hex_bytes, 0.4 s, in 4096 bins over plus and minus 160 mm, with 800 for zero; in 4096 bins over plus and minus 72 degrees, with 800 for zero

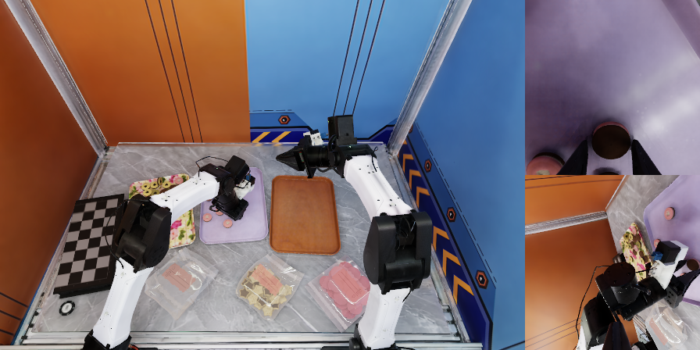R 50 622 586, -87 38 32, 32 92 -23, 0. L -95 860 557, 13 98 17, 81 0 -59, 37. Camera 881, 0 77 64, 100 1 0

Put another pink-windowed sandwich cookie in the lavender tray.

800800800800800800FFF8577EF6968008008009C0
